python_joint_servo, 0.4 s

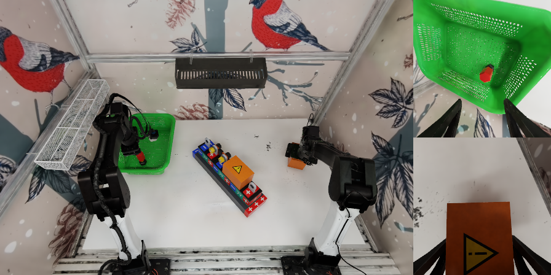R joints -8 113 76 -22 5 9, 468 -391 44, 47 -16 -87, -33 -94 0, 88. L joints 10 110 106 -65 3 86, 441 376 172, 33 3 -94, -91 -24 -33, 66. Camera -111 72 887, 64 -1 -77, -2 -100 0
right.servo_j([-0.138, 1.978, 1.329, -0.388, 0.082, 0.157])
right.gripper.move(0.088)
left.servo_j([0.178, 1.927, 1.843, -1.131, 0.049, 1.495])
left.gripper.move(0.066)

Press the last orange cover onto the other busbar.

right.servo_j([-0.139, 1.979, 1.332, -0.387, 0.069, 0.134])
right.gripper.move(0.084)
